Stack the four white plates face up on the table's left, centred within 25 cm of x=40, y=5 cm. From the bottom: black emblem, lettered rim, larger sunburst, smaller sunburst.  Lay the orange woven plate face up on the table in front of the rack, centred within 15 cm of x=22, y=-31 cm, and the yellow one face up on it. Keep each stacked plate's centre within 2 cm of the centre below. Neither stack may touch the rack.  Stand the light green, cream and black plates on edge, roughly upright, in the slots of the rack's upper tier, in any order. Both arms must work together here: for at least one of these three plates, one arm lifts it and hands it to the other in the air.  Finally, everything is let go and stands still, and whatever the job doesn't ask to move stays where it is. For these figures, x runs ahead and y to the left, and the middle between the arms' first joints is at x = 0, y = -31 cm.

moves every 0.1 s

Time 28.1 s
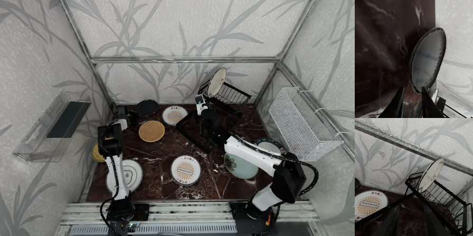C550 R536642391502510600591459502039 L432719433528561574525421556026

R490482461499487477505 L500502500
R491484462498487476500
R492493464497488476500
R493499468496489476500
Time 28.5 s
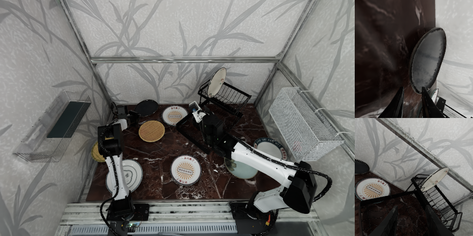C550 R532640380490515598578440517043 L432719433528561574525421556026

R497502477496492481500
R498503481496493484505
R500501483497494486505
R500497482498494488500
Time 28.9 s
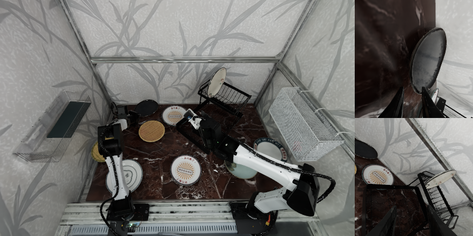C550 R529645375486524596564429528047 L432719433528561574525421556026

R500493483500495491500
R502491487501496493500
R502490489501497494500
R502490489501497495500
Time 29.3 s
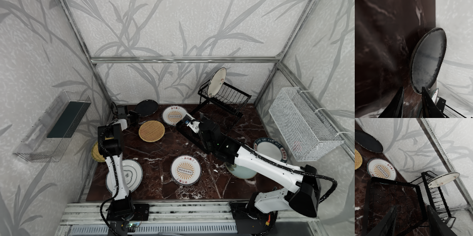C550 R528647372484529594556424533047 L432719433528561574525421556026

R501490488501497495500
R501488488501497496500
R502486491502498498500
R503483494503499500500
